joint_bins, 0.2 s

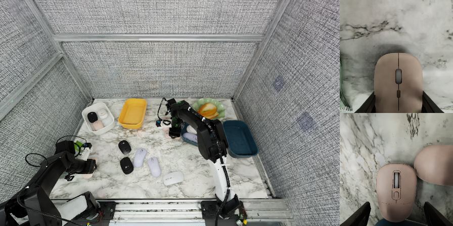R joints 27 131 110 -65 -6 -59, 404 -79 46, 2 13 -99, 100 -7 1, 75. L joints 27 68 32 -42 7 26, 190 379 29, 23 -2 -97, -1 -100 2, 55. Camera -59 -53 797, 64 0 -77, 0 -100 0

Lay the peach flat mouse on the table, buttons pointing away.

127 128 127 129 128 128 207 128 130 124 134 128 129 95
